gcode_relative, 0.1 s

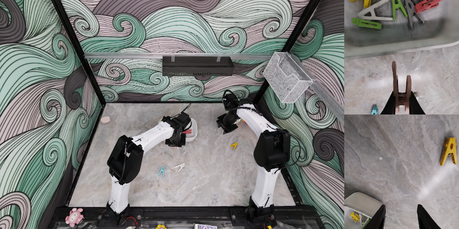R 416 -225 113, 12 8 -99, -86 -49 -15, 44. L 332 38 93, 19 -12 -97, -12 -99 10, 18. Camera -118 74 872, 65 -1 -76, 0 -100 1

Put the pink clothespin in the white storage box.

T1 G91 G1 X-6.0 Y-19.3 Z-12.4 A-0.9 B1.4 C1.2 S44.7
T2 G91 G1 X20.4 Y-1.8 Z3.6 A-0.5 B-1.5 C-0.9 S0.0
